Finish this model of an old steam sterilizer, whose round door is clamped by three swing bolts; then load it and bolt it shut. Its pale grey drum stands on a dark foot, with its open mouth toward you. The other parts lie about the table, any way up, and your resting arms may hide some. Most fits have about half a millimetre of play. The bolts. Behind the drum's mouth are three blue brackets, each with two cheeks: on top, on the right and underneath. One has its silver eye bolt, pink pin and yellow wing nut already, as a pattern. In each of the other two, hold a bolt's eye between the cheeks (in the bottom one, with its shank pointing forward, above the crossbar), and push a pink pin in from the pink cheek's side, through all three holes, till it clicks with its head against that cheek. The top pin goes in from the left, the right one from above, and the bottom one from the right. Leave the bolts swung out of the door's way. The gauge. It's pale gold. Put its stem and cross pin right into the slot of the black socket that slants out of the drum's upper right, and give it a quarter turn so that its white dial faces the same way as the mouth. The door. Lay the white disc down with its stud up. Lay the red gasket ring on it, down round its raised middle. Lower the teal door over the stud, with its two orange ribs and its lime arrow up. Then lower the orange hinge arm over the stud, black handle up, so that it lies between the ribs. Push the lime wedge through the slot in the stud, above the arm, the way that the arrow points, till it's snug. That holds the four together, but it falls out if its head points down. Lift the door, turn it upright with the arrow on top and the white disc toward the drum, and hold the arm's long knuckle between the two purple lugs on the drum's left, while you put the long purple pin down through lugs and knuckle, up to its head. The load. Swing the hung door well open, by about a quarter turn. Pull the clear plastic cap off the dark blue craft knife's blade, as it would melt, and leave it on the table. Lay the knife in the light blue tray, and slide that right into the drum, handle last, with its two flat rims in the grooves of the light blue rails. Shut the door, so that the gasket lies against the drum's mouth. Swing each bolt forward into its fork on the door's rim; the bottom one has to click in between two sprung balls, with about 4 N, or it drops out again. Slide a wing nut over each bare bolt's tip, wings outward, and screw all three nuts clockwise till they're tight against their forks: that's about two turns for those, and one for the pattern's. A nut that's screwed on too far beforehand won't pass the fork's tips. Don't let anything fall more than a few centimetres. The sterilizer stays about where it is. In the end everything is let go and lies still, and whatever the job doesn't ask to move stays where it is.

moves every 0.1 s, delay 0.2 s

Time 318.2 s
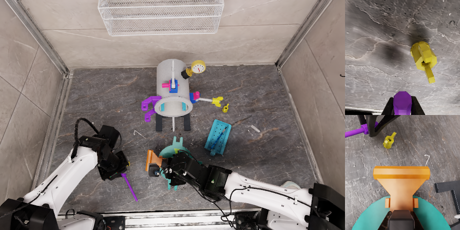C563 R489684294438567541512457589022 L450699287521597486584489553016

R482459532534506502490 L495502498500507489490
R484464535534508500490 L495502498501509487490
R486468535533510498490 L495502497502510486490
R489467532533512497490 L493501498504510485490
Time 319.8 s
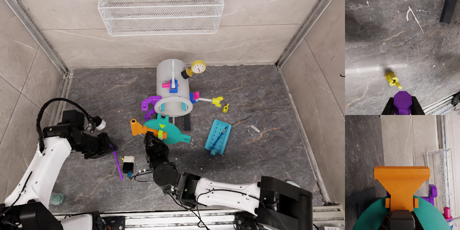C563 R476660313458511590508402515022 L442683308548587513585450517017

R509492504509514497490 L518465524514508494490
R507494503506512498490 L515472519512507495490
R507496501505510498490 L516472517512507495490
R506497501505510498490 L517471516512508495490
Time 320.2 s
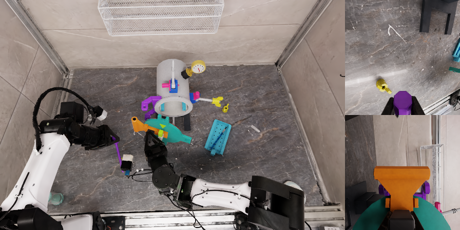C563 R477659314465505594505400507022 L445674314550584520585448506017

R505500500505510498490 L519462520515509495490
R504502500503508498490 L516470516512507495490
R504502499502507498490 L516470513512507495490
R505500500502506499490 L518469512512508495490
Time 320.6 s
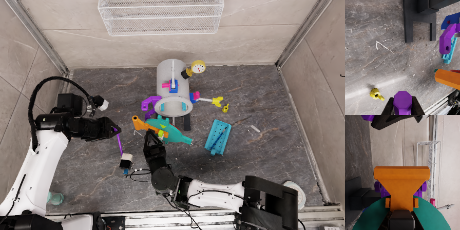C563 R478658314471501596502400502022 L448665320553580527584446495017

R504501500502506499490 L519463514514509495490
R503502500501505499490 L521457515517510494490
R502503499500505499490 L521457512516510494490
R502502499500504500490 L520463510514509495490
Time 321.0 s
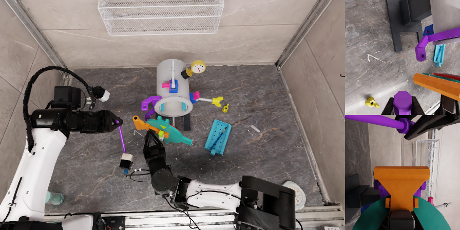C563 R478658314473500596501400500022 L452655323556576533583446484017

R502502499500504500490 L520460508515509495490
R502503500500503500490 L521458507516510495490
R502503501 L519460506515510495490
L520456505517510495490
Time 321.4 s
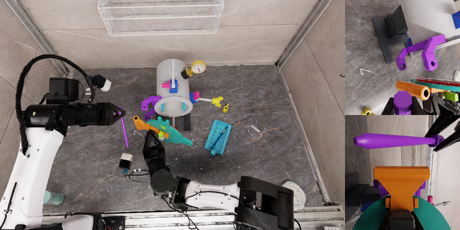C563 R478658314475499597501400500022 L456644326560570539580447472017

L521455503517510495490
L521455503517510495490
L520456503518510495490
L518459503519510495490
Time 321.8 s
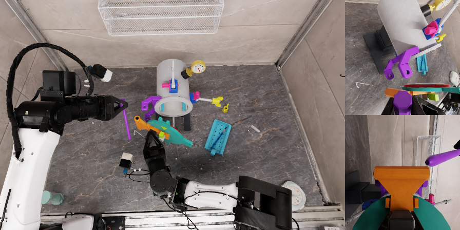C563 R479659314477499597500400500022 L460632328564563544577450459017

L517461504519510496490
L517459505521510496490
L518457507525511496490
L519461509527512497490
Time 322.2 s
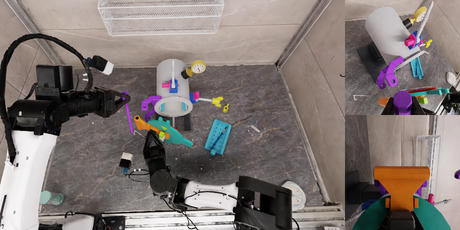C563 R479658314477499597501400499022 L464623328568556547573454449017

L516469507523510497490
L515473507524510498490
L514476508525510498490
L515479507527511498490
